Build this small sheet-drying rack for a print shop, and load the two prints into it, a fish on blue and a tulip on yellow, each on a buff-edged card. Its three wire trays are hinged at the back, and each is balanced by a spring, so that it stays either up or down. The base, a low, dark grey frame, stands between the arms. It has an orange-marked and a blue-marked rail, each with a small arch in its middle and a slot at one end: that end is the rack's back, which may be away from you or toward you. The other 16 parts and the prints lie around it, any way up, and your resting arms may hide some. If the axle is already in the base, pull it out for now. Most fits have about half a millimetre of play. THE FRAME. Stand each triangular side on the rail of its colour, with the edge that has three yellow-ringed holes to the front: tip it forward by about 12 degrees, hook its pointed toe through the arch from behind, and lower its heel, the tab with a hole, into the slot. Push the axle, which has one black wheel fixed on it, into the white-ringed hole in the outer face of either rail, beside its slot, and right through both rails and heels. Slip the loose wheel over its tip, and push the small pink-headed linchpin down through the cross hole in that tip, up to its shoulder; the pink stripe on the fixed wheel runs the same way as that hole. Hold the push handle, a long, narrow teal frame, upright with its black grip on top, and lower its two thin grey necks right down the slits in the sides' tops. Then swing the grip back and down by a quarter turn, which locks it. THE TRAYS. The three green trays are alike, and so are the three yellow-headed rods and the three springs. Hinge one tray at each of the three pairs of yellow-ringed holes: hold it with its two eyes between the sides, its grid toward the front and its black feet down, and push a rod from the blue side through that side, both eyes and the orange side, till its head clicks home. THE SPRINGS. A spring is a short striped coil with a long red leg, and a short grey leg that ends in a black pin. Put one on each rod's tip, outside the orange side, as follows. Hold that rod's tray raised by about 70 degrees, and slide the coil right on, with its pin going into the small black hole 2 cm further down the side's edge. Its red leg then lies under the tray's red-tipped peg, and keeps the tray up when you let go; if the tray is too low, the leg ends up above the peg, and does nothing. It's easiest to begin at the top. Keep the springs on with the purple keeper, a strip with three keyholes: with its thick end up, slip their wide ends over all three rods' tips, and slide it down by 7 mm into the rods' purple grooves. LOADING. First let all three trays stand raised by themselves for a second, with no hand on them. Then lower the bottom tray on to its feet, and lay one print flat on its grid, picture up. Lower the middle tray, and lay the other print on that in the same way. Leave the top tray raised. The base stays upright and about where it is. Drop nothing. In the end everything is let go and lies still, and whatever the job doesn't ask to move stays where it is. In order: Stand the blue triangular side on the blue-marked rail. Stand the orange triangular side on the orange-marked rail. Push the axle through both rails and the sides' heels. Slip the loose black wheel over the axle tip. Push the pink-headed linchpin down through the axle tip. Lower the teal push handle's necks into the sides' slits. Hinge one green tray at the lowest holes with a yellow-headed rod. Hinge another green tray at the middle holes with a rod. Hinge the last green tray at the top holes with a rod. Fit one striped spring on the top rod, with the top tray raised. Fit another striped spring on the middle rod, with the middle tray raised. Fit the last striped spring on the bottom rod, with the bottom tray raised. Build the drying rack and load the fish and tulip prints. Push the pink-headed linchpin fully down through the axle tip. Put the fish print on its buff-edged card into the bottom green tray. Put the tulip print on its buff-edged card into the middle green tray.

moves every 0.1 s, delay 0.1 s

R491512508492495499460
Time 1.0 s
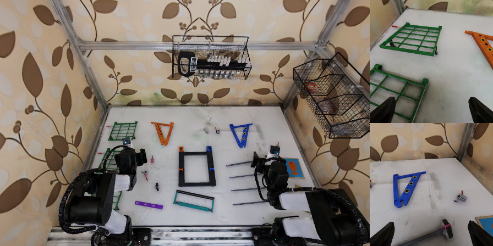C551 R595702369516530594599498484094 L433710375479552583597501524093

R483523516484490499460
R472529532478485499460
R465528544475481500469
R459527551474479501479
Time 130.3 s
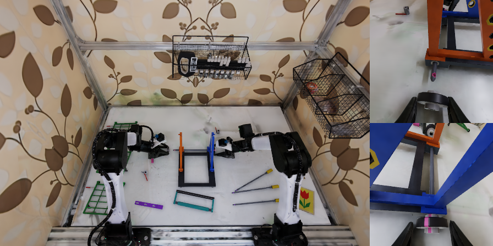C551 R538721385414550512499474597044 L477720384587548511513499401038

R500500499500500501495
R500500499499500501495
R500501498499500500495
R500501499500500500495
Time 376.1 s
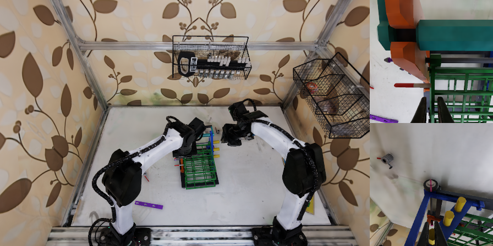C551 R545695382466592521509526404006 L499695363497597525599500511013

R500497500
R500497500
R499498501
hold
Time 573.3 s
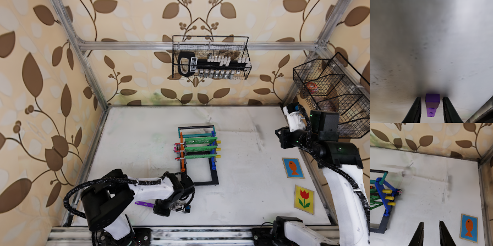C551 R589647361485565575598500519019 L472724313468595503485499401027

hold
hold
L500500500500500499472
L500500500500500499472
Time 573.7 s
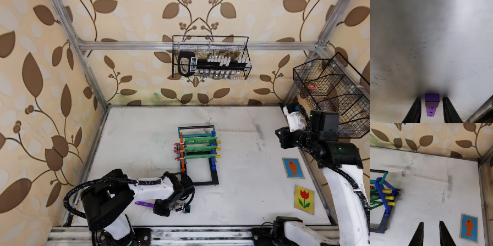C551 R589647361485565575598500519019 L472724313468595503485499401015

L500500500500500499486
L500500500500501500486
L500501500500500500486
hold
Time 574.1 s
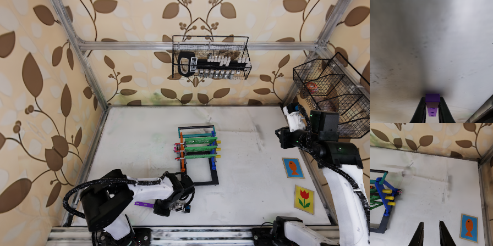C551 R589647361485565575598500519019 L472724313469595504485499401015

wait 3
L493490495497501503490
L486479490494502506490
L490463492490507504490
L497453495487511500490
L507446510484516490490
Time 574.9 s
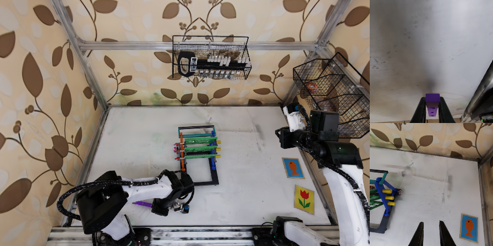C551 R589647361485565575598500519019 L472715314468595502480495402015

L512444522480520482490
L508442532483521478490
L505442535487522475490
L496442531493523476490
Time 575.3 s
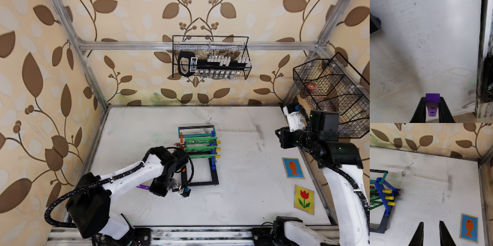C551 R589647361485565575598500519019 L474697327488599495467492406015

L492440530497524475490
L489438526502523475490
L488435523506522473490
L496443524504512468490
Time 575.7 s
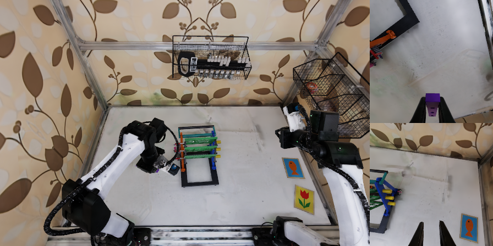C551 R589647361485565575598500519019 L468677341510599500453505412015

L505450527500504463490
L522477530487492461490
L536501532475484461490
L541516530468481462490
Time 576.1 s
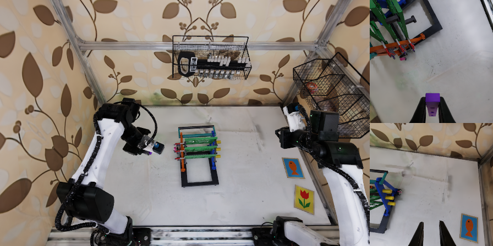C551 R589647361485565575598500519019 L468670352543590494466510407015

L540515531466479462490
L533509535468476463490
L529505537468474463490
L524505538468474464490
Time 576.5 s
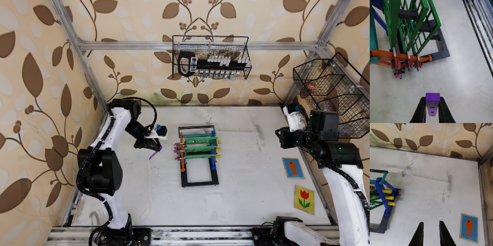C551 R589647361485565575598500519019 L474678362567572481485489402015

L519505541467473464490
L513507542470474467490
L508508541471475470490
L510507534477479476490
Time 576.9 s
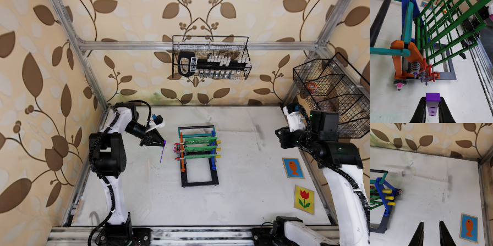C551 R589647361485565575598500519019 L477686373587546482502461408015

L514505530482483481490
L519500518490490487490
L522497508495495491490
L519497503497497493490
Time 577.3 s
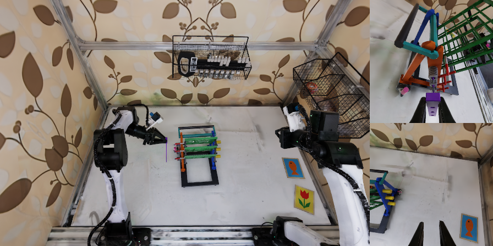C551 R589647361485565575598500519019 L479689379593536487508450414015

L514496502498498494490
L507491505499497494490
L505489506500497493490
L504489506501497493490
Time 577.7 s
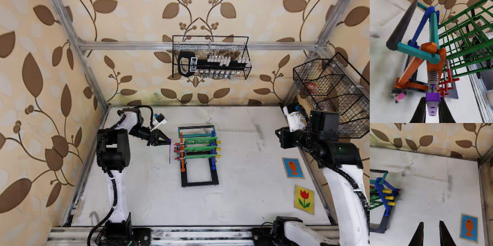C551 R589647361485565575598500519019 L482691377592535485507447415015

L504489506501497493490
L503490505501497494490
L502492504501498496490
L501494503501498497490
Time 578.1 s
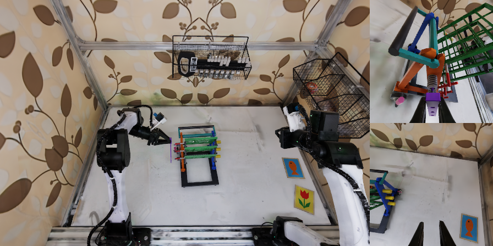C551 R589647361485565575598500519019 L483689379594531487506447416015

L501496501
L500498501
hold
L499499498
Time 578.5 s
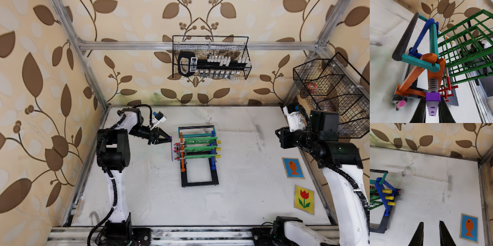C551 R589647361485565575598500519019 L483689379595530488506447415015

L499499498
L499499498
hold
hold
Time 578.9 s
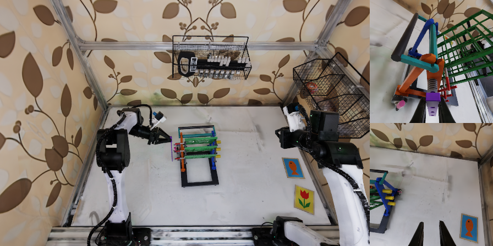C551 R589647361485565575598500519019 L483688379595530489506448415015

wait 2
L501501501
L502502502501500500490
L503502502
L504502502501499499490
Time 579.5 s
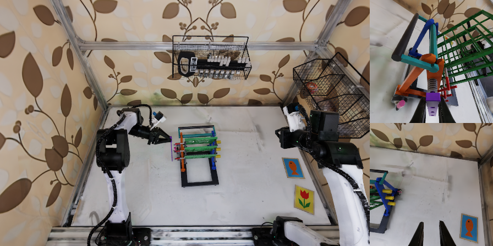C551 R589647361485565575598500519019 L483688379595530489507448415015

L505501500
L505499500
L506498501
L505498501501501499490
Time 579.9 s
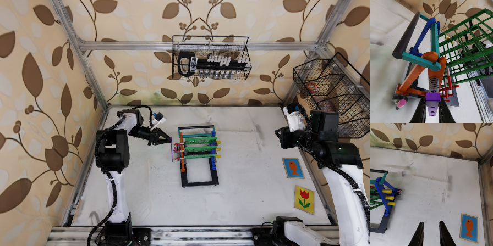C551 R589647361485565575598500519019 L483689379595530490508448415015

L505498500
L505498500
L505498500
L505498500
L505498500
L504498500
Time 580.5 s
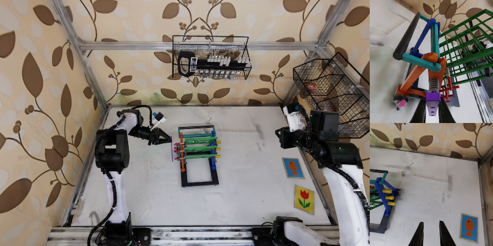C551 R589647361485565575598500519019 L484689379595530490507448415015

L502499501
hold
hold
L500502500
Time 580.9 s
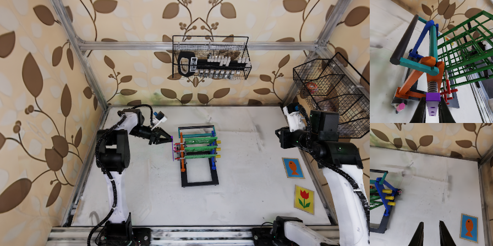C551 R589647361485565575598500519019 L485688379595529490507449415015

L500503500
L500503500
L500503500
L500503500
L500503500
L500503500
L500503500
L500503500
L500502500
L500502500
L500503500
L500502500
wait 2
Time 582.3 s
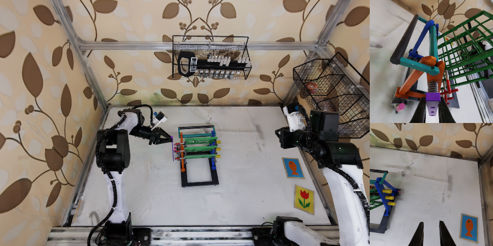C551 R589647361485565575598500519019 L485688379595529490507448415015

hold
L501501500
L502501500
L502501500
L503500499
L503500499
L504499499
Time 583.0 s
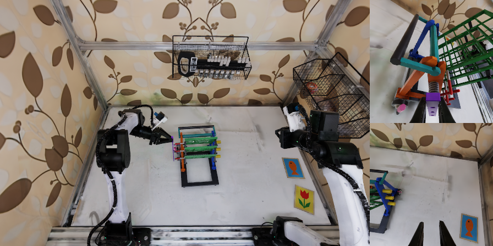C551 R589647361485565575598500519019 L485689379595529489506449414015

L504498500
L504497500
L504497500
L505496500
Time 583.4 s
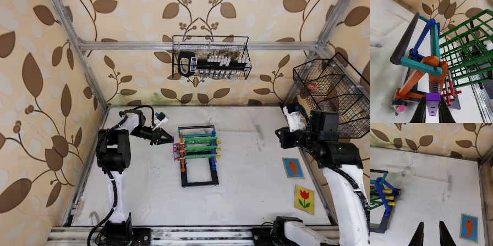C551 R589647361485565575598500519019 L486690380595530489507447415015

L500500500500500500490
L500500500
hold
hold
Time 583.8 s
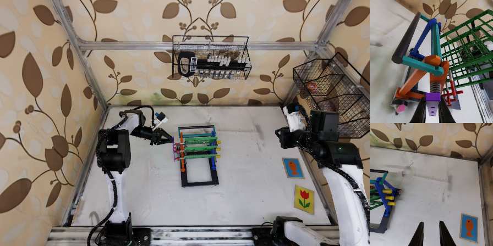C551 R589647361485565575598500519019 L486690380595530490507447415015

L499499500
L498499500501500500490
L497498500
L497496499
L498495499
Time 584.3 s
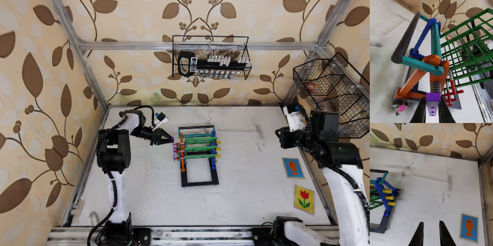C551 R589647361485565575598500519019 L486690380595530489507448415015

L499494498
L500494498
L500493498
L499493499
L499493499
L499493499
L499493499
L499493499
L499493499
L499494499
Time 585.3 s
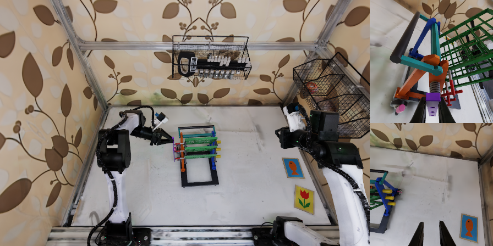C551 R589647361485565575598500519019 L486690379595530489507447416015

L500494499
L500495499
L500497500
hold
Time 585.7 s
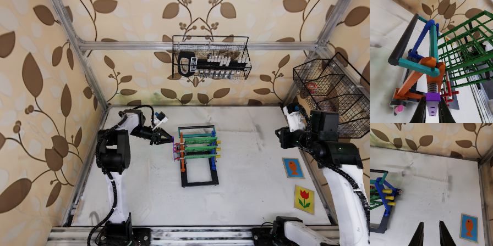C551 R589647361485565575598500519019 L486688379595530490507448415015

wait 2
L501501500
L503501500
L503502500501501500490
L503502501
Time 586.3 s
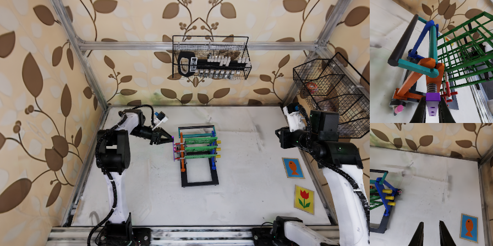C551 R589647361485565575598500519019 L486688379595530490507447416015

L504501501
L504502501
L504502502
L503502501
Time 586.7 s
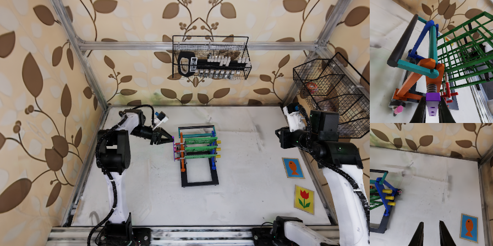C551 R589647361485565575598500519019 L486688379595530489507447415015

L503502501
L502502501
L502501501
L501501501
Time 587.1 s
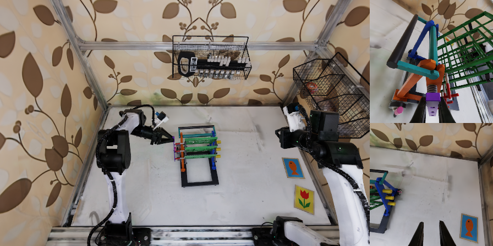C551 R589647361485565575598500519019 L487688379595530489507448415015

hold
hold
hold
L501501500
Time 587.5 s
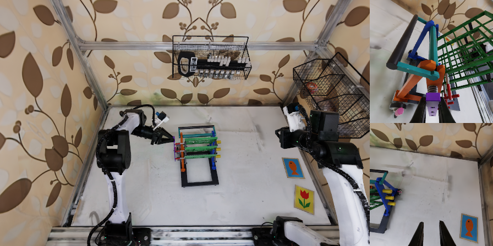C551 R589647361485565575598500519019 L487688379595530489507448415015

L502501500
L503501500500501500490
L504501500
L504501500
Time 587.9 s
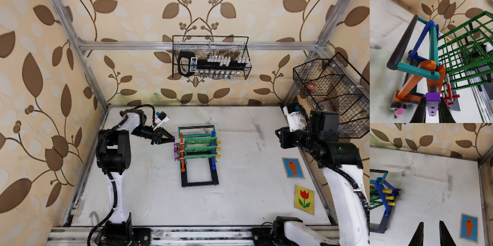C551 R589647361485565575598500519019 L487688379595530489507448415015

L505501500500502499490
L504501500
L503501500
L501502500
L501502501
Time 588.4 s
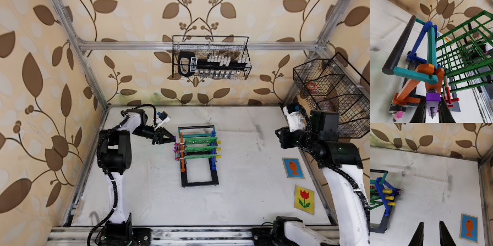C551 R589647361485565575598500519019 L488688379595530488505450414015

L500503501
L500503501
L500503500
hold
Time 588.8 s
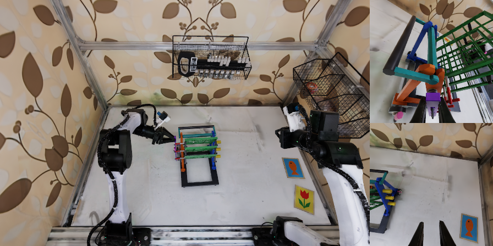C551 R589647361485565575598500519019 L488688379595529488505449414015

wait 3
L500501500
L500502499
L500503499
L500504499
L501505498
L501506498
L501507497
L501506497
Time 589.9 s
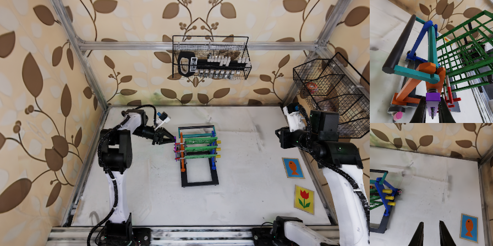C551 R589647361485565575598500519019 L488689379595529488504448415015

L501506497
L501506497500501501490
L500505498
L500504498
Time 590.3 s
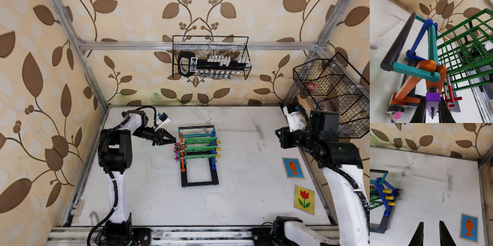C551 R589647361485565575598500519019 L488690379595528487504448415015

L501504498
L501504498
L501504498
L500504498
L500504498
L500504498
L500504498
L500504499
L500504499
L500504499
L500503499
L500503499
L500504499
L500503499
L500504499
L499505499
L498506498
L498507498
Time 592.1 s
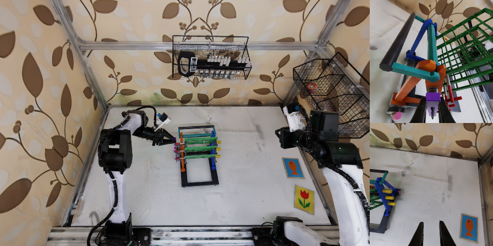C551 R589647361485565575598500519019 L488690379595528487504448414015

L498506498
L498506498
L498506498
L498507498
L498507498
L498507498
L498507498
L498507498
L498503499500499501490
L499500501500499500490
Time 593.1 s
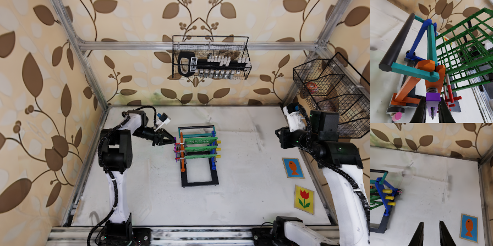C551 R589647361485565575598500519019 L488690379595528487504449414015

L499500501500500500514
L499500501501500501509
L499500501500500501507
L498495503
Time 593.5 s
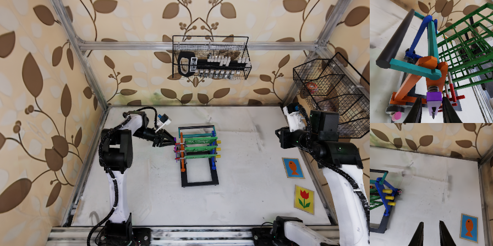C551 R589647361485565575598500519019 L489692378594530485503448415024

L496490504501498498500
L496489505501497498500
L497489504501498498500
L498490504501498498500
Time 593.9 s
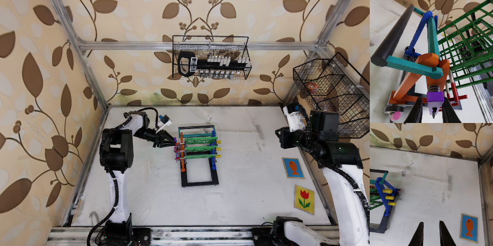C551 R589647361485565575598500519019 L489692378594530485503448415024

L498490504501498498500
L498491503501498498500
L499491503
L500491502
L501492501
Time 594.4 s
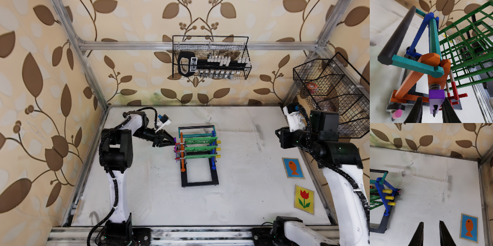C551 R589647361485565575598500519019 L488692378595529486504448415024

L501493501
L501494500
L500497500
hold
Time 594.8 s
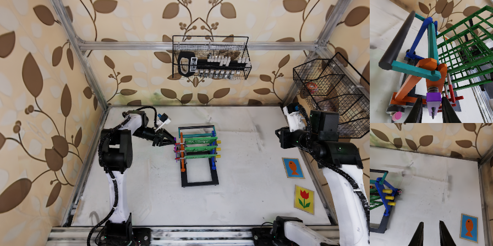C551 R589647361485565575598500519019 L488690378595528487504448414024

hold
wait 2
L496500497500501500500
L493498494499502500500
L486495495
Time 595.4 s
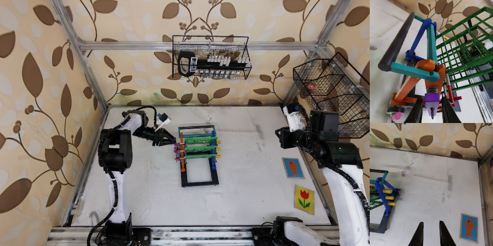C551 R589647361485565575598500519019 L488689378595528487503449414024

L482496496498502500500
L480500497496502501500
L481506497494502501500
L485512499494501502500
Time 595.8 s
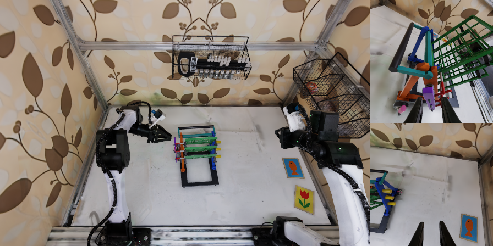C551 R589647361485565575598500519019 L482683380596527490503454411024

L488515499493501502500
L493515498493502502500
L496516496492503502500
L498516494491503502500
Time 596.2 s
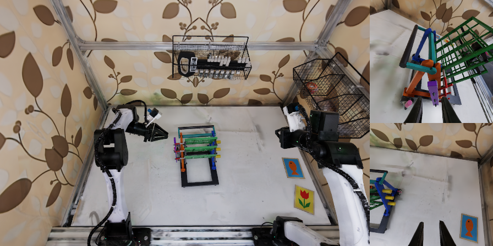C551 R589647361485565575598500519019 L479683381596527492505456410024

L498516494491503502500
L498516494491503503500
L498514493491503503500
L499507493493502502500
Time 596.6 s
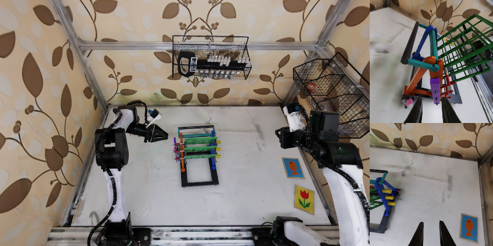C551 R589647361485565575598500519019 L479687381595528490504453412024

L499501493494502501500
L500498494494501500500
L500497494494501500500
L500497494494501500500
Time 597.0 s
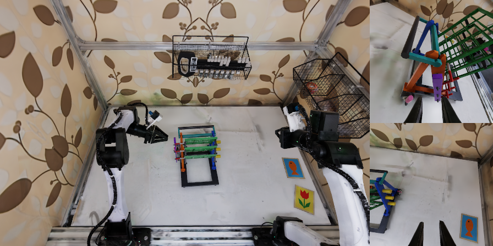C551 R589647361485565575598500519019 L479688381595529489504453412024

L500497494494501500500
L500496495494501499500
L500496495494501499500
L500496495494501499500
L500496495494501499500
L500496494494501499500
L500496495494501499500
L500496494494501499500
L500496494494501499500
L500496494494501499500
L500496494494501499500
L500496494494501499500
L500497494494501499500
L500496494494501499500
R499504496503506507540 L501498493496502510500
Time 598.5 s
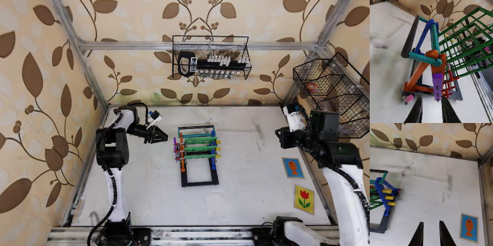C551 R589647361485565575598500519019 L479688381595530489504454412024

R498508493506511515540 L502499492497505521500
R497524483507516522540 L510488493505507534500
R496532477509518526535 L519472497516509541500
R496543475510516525526 L532456500526509541500
